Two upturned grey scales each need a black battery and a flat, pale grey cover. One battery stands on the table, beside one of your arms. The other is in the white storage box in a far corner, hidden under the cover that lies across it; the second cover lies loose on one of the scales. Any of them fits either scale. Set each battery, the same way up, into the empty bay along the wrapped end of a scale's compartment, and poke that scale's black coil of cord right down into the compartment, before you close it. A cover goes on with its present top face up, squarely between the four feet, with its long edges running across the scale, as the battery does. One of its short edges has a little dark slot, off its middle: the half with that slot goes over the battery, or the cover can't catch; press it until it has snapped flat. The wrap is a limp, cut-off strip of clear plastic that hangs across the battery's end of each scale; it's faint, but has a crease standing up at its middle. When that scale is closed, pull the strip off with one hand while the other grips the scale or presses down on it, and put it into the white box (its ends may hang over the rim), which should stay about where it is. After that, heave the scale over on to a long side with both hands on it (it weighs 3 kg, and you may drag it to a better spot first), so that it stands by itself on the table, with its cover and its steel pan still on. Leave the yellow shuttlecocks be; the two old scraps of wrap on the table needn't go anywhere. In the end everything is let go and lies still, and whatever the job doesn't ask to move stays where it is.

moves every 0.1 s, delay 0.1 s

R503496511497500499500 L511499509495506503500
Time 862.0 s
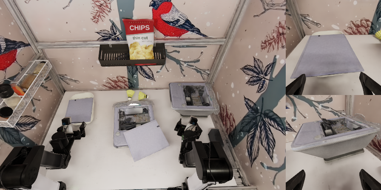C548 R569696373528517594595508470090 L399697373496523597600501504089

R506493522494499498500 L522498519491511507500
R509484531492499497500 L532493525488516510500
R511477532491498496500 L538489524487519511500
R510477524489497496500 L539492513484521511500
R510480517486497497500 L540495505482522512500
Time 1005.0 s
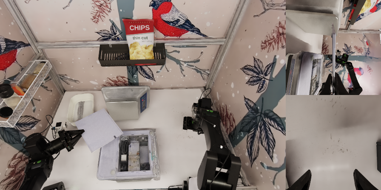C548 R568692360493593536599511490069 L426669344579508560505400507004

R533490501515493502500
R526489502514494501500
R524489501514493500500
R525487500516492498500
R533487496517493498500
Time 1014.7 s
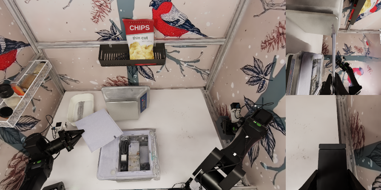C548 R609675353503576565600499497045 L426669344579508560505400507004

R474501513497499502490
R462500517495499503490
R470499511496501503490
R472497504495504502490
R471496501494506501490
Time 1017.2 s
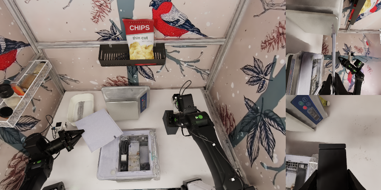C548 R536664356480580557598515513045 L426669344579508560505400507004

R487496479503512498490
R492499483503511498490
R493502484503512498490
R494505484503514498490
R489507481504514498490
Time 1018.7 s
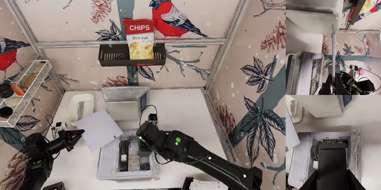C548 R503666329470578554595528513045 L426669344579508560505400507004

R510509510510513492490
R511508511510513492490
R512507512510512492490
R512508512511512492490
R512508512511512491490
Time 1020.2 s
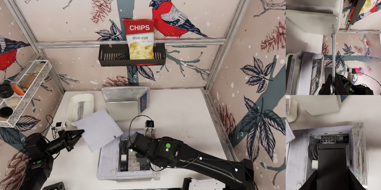C548 R501671326477579557597524507045 L426669344579508560505400507004

R509494511508505497490
R507495509506503497490
R505496506505502498490
R504497504503501498490
R502499502
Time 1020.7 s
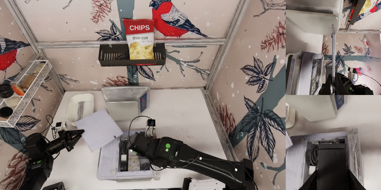C548 R503669328481575563598521504045 L426669344579508560505400507004

hold
hold
hold
hold
R499510500
R499519500
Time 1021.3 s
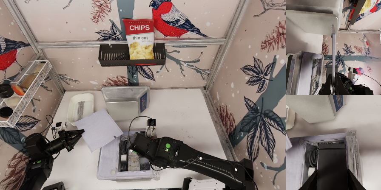C548 R503669329482575564598521504045 L426669344579508560505400507004

R498527500
R497526501
R496518502501499502490
R496512503501499504490
R500504503501499504490
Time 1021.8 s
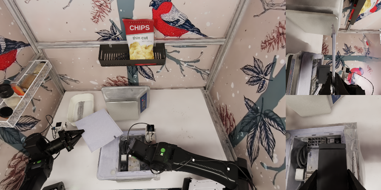C548 R504682328486576563599515504045 L426669344579508560505400507004

R505500503501500504490
R508496502501500503490
R511495502
R508497501500499501490
R507501500
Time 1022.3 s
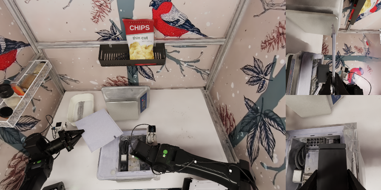C548 R505682329483574565598518505045 L426669344579508560505400507004

R504507499499499495490
R502512498499499492490
R499517498499500489490
R497520499499500486490
R498520499500501488490
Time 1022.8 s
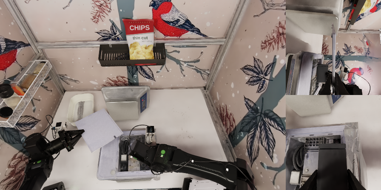C548 R504685329487576564599513506045 L426669344579508560505400507004

R500516500500502491490
R501511501501502495490
R503507502502502497490
R503507501502502497490
R502507500501502496490
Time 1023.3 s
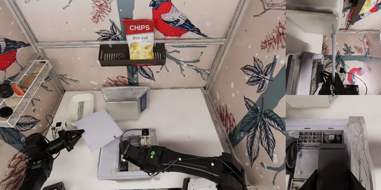C548 R502691329493577564600503507045 L426669344579508560505400507004

R502509500501502496490
R502510500500502496490
R502510500501502497490
R502507500501502497490
R502505500
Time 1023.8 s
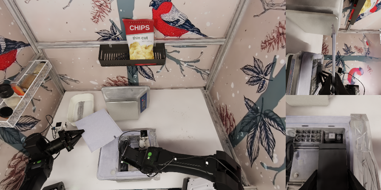C548 R502694329496577564600500506045 L426669344579508560505400507004

R503503500
R503502500
R503502500
R503502499
R503502499
R503501499
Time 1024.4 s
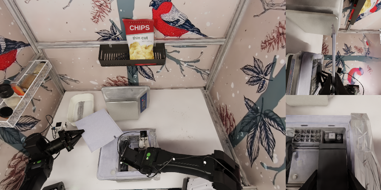C548 R501695329497576565600500505045 L426669344579508560505400507004

R503501500
R503501500
R503501500499500498514
R503501500499500498510
R503500500499500498508
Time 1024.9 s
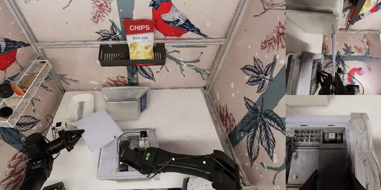C548 R501694331496574567600501504056 L426669344579508560505400507004

R507506495496499496500
R505508493494498497500
R504507493494498498500
R502507494495499499500
R500506495496498500500
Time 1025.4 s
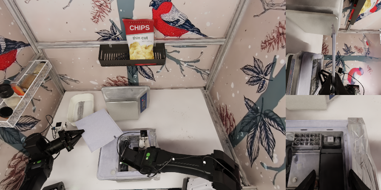C548 R502694330499574567600499504054 L426669344579508560505400507004

R500504496497499500500
R500488497
R500473497
R499470499
R501462502
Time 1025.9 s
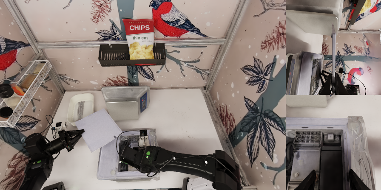C548 R501688329497576564600500505054 L426669344579508560505400507004

R506462502
R506468502
R515481512494497497500
R526495522487493495500
R531501528485489496500 L515502496499506501497
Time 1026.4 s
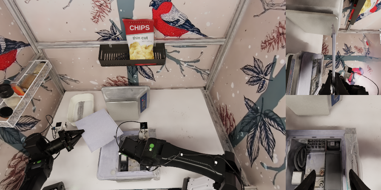C548 R504679332497579562600500504054 L426669344579508560505400507004

R525501526486483500500 L530504493499512502497
R511500517490481502500 L532504492499513503497
R508498518495478505500 L534503493499514504497
R510496522498477507500 L535501494501514505497
R508495521500480507500 L529499497502511504497
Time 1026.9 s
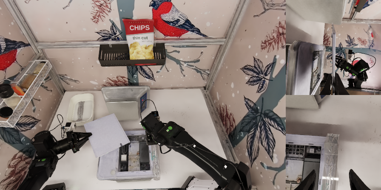C548 R517679342493588547599501514054 L437671341588511546508401509004

R512492521505479507500 L532500495502512504497
R511490521508476507500 L533500495502513504497
R511490520509478507500 L530498497502512504497
R513485521513479506500 L532498495502513504497
R510485519515478504500 L531499495503512504497
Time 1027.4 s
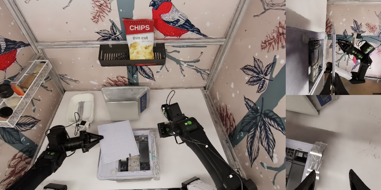C548 R529676350478585548595507531054 L452673337595516526515401508004

R511485517516480504500 L530500496502512504497
R505487514513484503500 L521499497502508502497
R495491509509487502500 L516498499503506502497
R491495506506490502500 L515497499503506502497
R491496506505494502500 L517496499503507502497
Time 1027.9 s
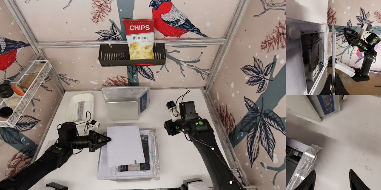C548 R534673353469579552589506545054 L461675335597520514519402507004

R493497506505496502500 L516496499503507501497
R495497506504497501500 L513497498502505501497
R496498505503498501500 L512497498502505501497
R497498503 L511496499502505501497
R498500502 L511496500502505500497
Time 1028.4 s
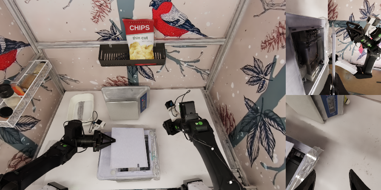C548 R533672355466577554588505547054 L465675334597521507521402505004

L510497499502504500497
L508497498502503500497
L506494499503502500497
L504494501503502500497
L503494501503501499497
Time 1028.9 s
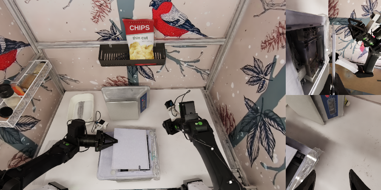C548 R533672355466576555588505548054 L467676334597522504522403505004

L503494501
L503495500
L503495501
L502496501
L501496502
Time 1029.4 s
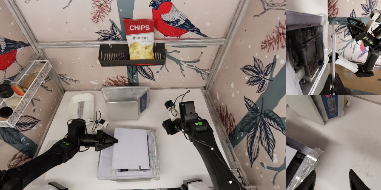C548 R533672355466576555588505548054 L468675334597522504522402503004

L500498501
hold
hold
hold
hold
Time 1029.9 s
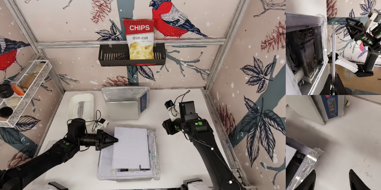C548 R533672355466576555588505548054 L468674334598521504521402502004

L502509500
L504516500500501500497
L505521499
L503520497
L501519496
L501516497
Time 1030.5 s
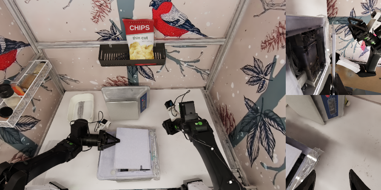C548 R533672355466576555588505548054 L470678335598521503521402500004

L501518497
L500518496497500501497
L500517496496500501497
L501516496497500501497
L502514495497499501497
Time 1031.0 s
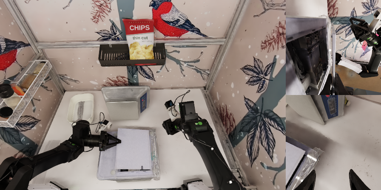C548 R533672355466576555588505548054 L471681336598520503520402499004

L502513494497499501497
L501511495496499501497
L499511496496499502497
L498511496496499502497
L498510496496499502497
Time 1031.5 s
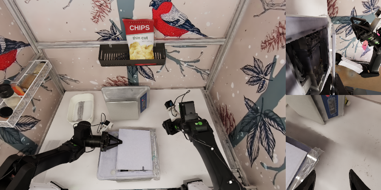C548 R533672355466577554588505548054 L472682335598520502520402499004

L498510495496499502497
L498510495496499502497
L498510495496499502497
L498507496497500501497
L499504497
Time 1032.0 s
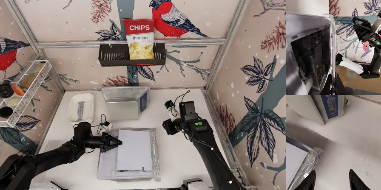C548 R533672355466577555588505548054 L472684335598521503521402501004

L500503498
L500502498
L500502498
hold
hold
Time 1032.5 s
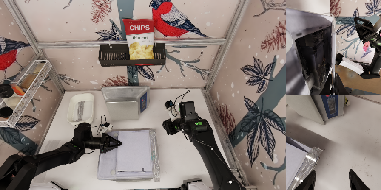C548 R533672355466577555588505548054 L472685334598522503522402503004

L500498501
L500498501
L500498501
L500498501
L500498501
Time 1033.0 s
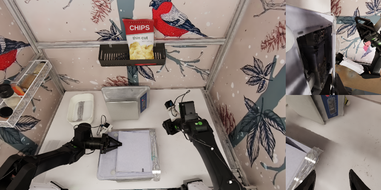C548 R533672355466577554588505548054 L472685334598522502522402503004

L500498501
L500498501
L501498501
L501498501
L501498501
L500498501
L500498501501500500539
L501498501501500500539
L501498501500500500525
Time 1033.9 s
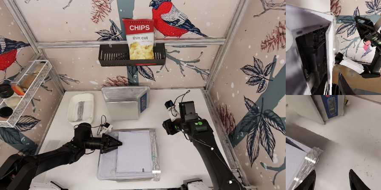C548 R533672355466577554588505548054 L472685334598521502521402502041

hold
hold
hold
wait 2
L491501500
L482501500
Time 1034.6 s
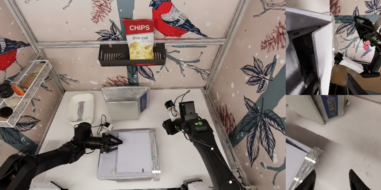C548 R533672355466577554588505548054 L472685334598522501522402502041

L475500498
L471498496
L479491493506499506500
L485486492510497512500
L492481493514495517500
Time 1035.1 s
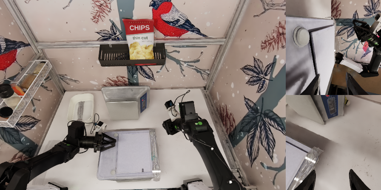C548 R533672355466577554588505548054 L463681335597524506524403498041

L494485496514492521500
L499500495512496523500
L500510497511499524500
L504518498511503524500
L507520498513507524500
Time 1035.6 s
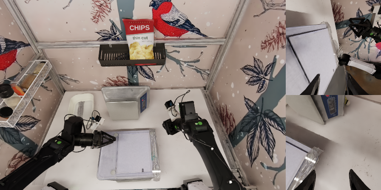C548 R533672355466577554588505548054 L465671333591539514541411478041

L510521497514509524500
L510519497516510523500
L510516498517510523500
L510515499517510522500
L511515500517510522500
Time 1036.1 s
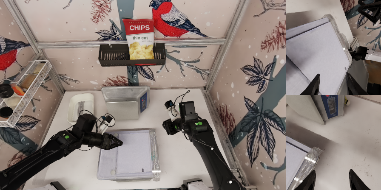C548 R533672355466577554588505548054 L473674331580560509556432453041

L510516500517510522500
L509516500518510523500
L509515501518510523500
L509514501518510523500
L508513502518510522500
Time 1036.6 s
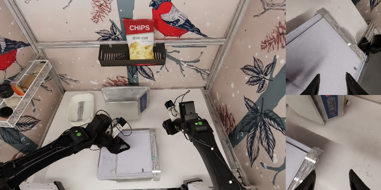C548 R533672355466577554588505548054 L481676329568573511559455433041

L506514502517509521500
L503513503515508520500
L501512504513506518500
L497510505510503513500
L497509504509503512500
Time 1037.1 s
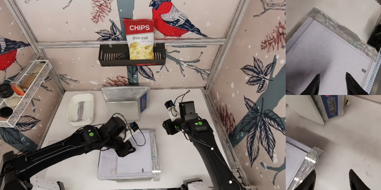C548 R533672355466577554588505548054 L487678328554583517554482418041

L498508503508503511500
L502507502508504512500
L502508501508504512500
L500508502508503511500
L496508503506501508500
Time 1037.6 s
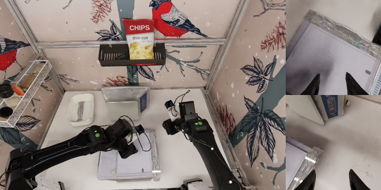C548 R533672355466577554588505548054 L490679327548585520550492414041

L494507504504500506500
L493506504502499505500
L494506503501499504500
L494505502501498504500
L495505502501498504500
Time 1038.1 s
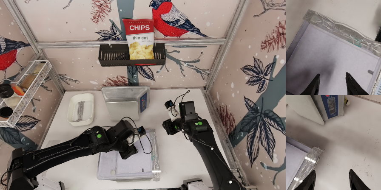C548 R533672355466577554588505548054 L490680327545586522549497413041

L496505502501498503500
L497504501
L499502501
hold
hold
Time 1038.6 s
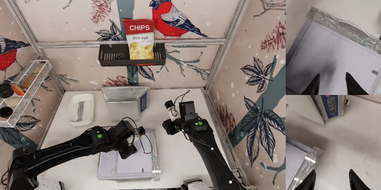C548 R533672355466577554588505548054 L489680328543587524550499413041

hold
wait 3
R500499500500500500466 L500513499499500500479
R500499500500500500466 L500526499499500500479
R500499500500500500483 L499537498499500501488
L499539499
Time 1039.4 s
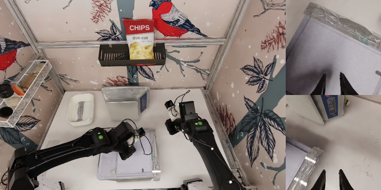C548 R533672355466577554588505548020 L487687327540589523550500413021

R493500502499495500500 L495533497498500503500
R486501503498490500500 L489531494496500507500
R479501504498485501500 L482537489493500512500
R476496505499482502500 L474545485490500516500
R474492504500480503500 L474544485490500516500
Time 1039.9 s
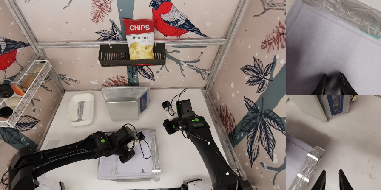C548 R529675356463580548584507554020 L487691327540589523550500413020

R473492504501480503500 L474544485490500516500
R473494501501479504500 L475543485491500515500
R473495500500479504500 L475543485491500515500
R477495500500482504500 L482534490493500511500
R480494499501484504500 L489526494495500508500
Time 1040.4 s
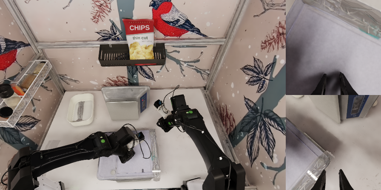C548 R521677358452580536571511570020 L487691327540589523550500413020

R483494498501486504500 L496518497497500504500
R484493498501487504500 L502510501499500500500
R482494499501487505500 L503495502500500499500
R481496498501486505500 L505481503501500498500
R481497498501486505500 L507468504501500497500
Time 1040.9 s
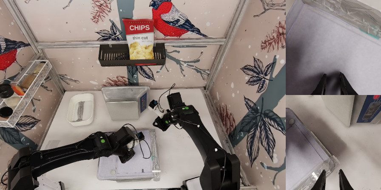C548 R515678358445579527559514579020 L487691327540589523550500413020

R478498497501484506500 L514466505502492497500
R475499497501482507500 L518473505503485499500
R473500496500480508500 L519485503503479501500
R472501496500480509500 L517491504503474502500
R473501494501480509500 L515490506504472500500
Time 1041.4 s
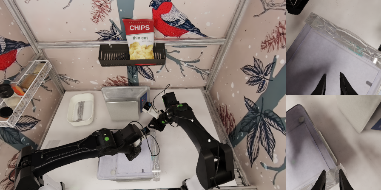C548 R508682358438577514543519588020 L496681327539587531561502420020

R473501492501480510500 L516486508506470497500
R473500491501480511500 L516487508507470495500
R474499492501481512500 L516489509508470494500
R481496494502486510500 L516492510509471493500
R487492497503490508500 L516494512510471492500
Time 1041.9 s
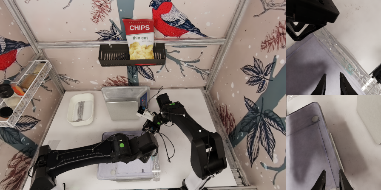C548 R500686355431573500525523594020 L505678327532583546580503440020

R491489499503494506500 L508495511508478494500
R493490500502496505500 L507495511508480493500
R494490500502496505500 L506494510508482493500
R494491500502497504500 L509494509508483492500
R495493500501498504500 L506495506507487494500
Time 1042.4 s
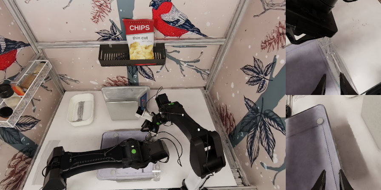C548 R498685355428570498519522596020 L512678328525576560593499462020

R497496499 L504496506506489495500
R499498500 L505494506506489495500
L507494506507490494500
L507495505507490495500
L506497504507490495500
